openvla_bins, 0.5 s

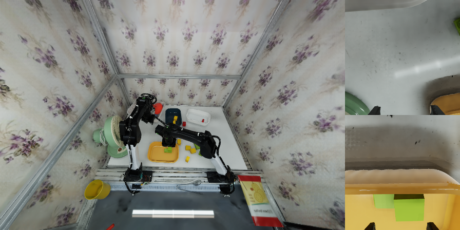R -28 251 813, -2 66 75, 100 6 -2, 42. L -198 69 868, -1 67 75, 96 22 -18, 43. Camera 854, 2 -66 -75

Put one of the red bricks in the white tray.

133 93 151 159 150 143 139 128 128 128 128 128 128 122
